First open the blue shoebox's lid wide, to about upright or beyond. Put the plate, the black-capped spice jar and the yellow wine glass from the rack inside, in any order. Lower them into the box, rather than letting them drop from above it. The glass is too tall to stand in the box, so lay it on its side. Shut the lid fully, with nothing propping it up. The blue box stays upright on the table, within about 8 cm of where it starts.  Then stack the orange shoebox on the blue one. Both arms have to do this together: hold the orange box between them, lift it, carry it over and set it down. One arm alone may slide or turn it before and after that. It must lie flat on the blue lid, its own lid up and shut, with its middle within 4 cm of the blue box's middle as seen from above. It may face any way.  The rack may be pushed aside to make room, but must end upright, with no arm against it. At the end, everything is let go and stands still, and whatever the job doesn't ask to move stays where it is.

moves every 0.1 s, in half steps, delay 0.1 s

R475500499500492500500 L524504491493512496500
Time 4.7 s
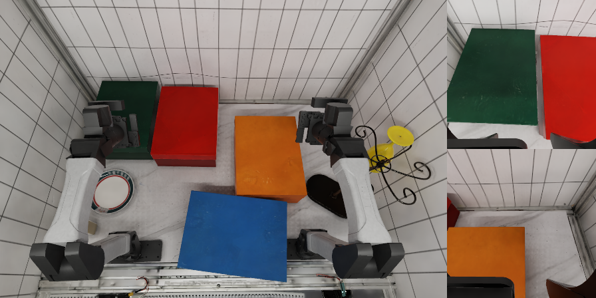C562 R572681361499564576600504498074 L422680362496569572600500505074

R449500499498486499500 L548510483485524491500
R428494486498478499500 L569514472477534488500
R426490475498476499500 L583526464469542486500
R436486458497478498500 L588538456462546486500
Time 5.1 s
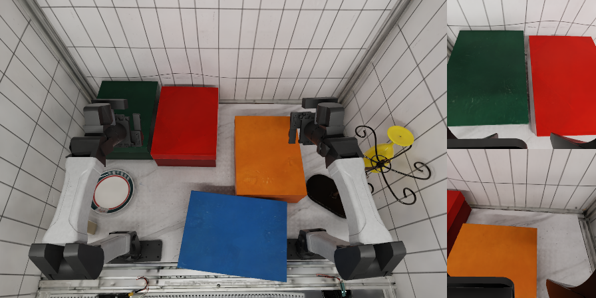C562 R561680359489564576599504511074 L431679361510572569599495491074

R446482443497478498500 L587544450458546484500
R453478431497478498500 L587540446458546484500
R458478427495478497500 L587536443460546485500
R460482424495476497500 L585532442460546485500
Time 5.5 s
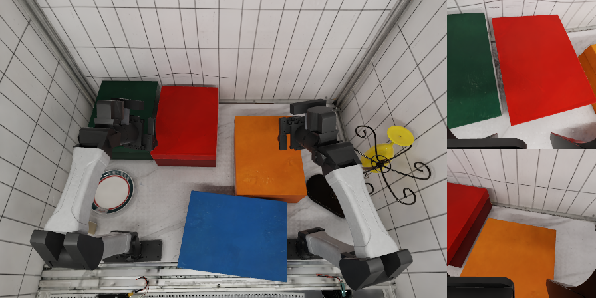C562 R552674350479561576597504524074 L445682356530580553594485470074

R461486422493476496500 L583530441460546485500
R466490418491474495500 L582530440460546485500
R467490416491474495500 L582528440460546485500
R481498439491482495500 L580526439460546485500
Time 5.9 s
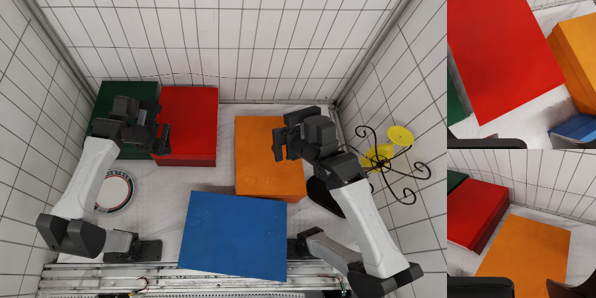C562 R545670339468560573593504537074 L458685350545583532584472453074

R495508462491490495500 L580524439461546483500
R504516482490496494500 L578524438461544483500
R505518489490498494500 L577524437459544482500
R505516491491498495500 L575524438461544483500
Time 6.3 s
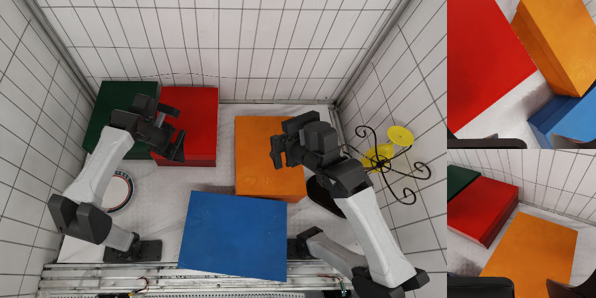C562 R545669336467561572592504539074 L471688344556582508569458442074

R505514491493498496500 L574524440461544483500
R503514495493498496500 L574524440461542483500
R500510496495498497500 L572524441461542483500
R499508497 L571526442463540484500
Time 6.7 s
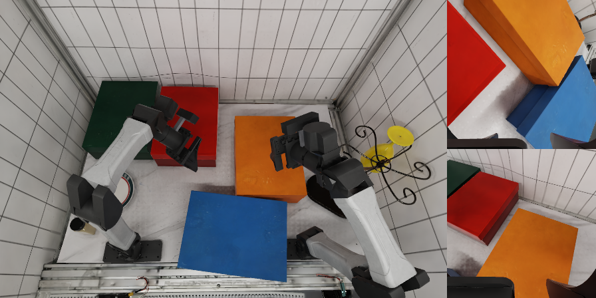C562 R545671335468563570592503539074 L482692338561578486554445436074

L568530443463540484500
L566534447463538484500
L563538447463536484500
L557540453464532485500
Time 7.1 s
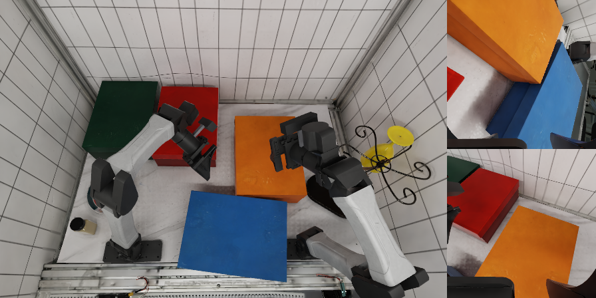C562 R545671335468564570592503540074 L494697331562569462537432437074

L553540455467528485500
L534528467476520490500
L528526473479516492500
L525526475481514493500
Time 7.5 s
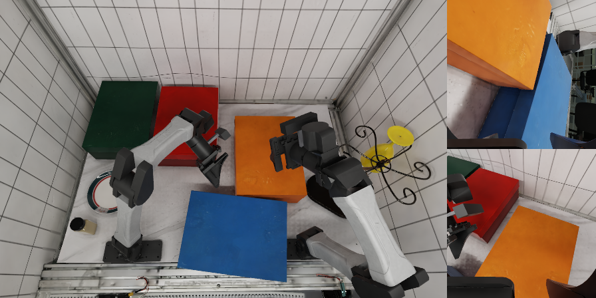C562 R545671335468564570592503540074 L501703326560561448525424440074

L526530476481512493500
L519528477482510496500
L515524479483508497500
L512520484485506498500
